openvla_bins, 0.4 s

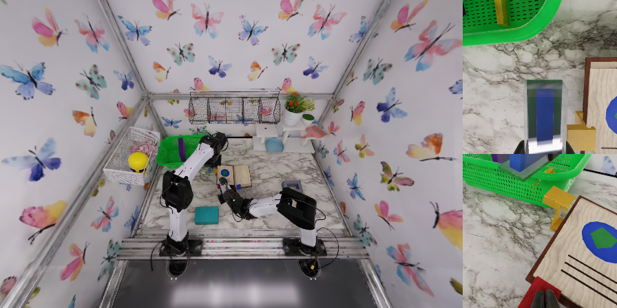R -58 187 866, -49 -38 78, 85 -40 34, 0. L -121 62 872, -22 41 88, 97 10 20, 24. Camera 888, 0 -64 -77

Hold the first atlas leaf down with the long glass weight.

128 128 128 128 128 128 0 153 127 122 125 125 128 0
